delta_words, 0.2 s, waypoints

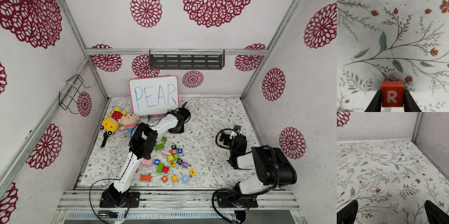R 400 803 485, 21 32 92, 98 -4 -21, 93. L 48 862 537, -2 96 29, 100 2 -1, 28. Camera 884, 0 77 64, 100 0 0

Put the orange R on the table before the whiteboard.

L away 3 tipaway 0 close 7
